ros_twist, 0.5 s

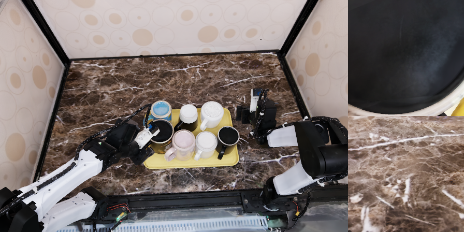R 376 -307 52, 86 -8 -51, -6 -100 7, 93. L 201 130 75, 34 -45 -83, -80 -60 1, 50. Camera -111 33 837, 51 -1 -86, -5 -100 -2

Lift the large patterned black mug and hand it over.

right_twist: {linear: {x: 0.000, y: 0.000, z: 0.000}, angular: {x: 0.00, y: 0.00, z: 0.00}}
right_gripper: {position: 0.093}
left_twist: {linear: {x: 0.000, y: 0.000, z: 0.000}, angular: {x: 0.00, y: 0.00, z: 0.00}}
left_gripper: {position: 0.050}
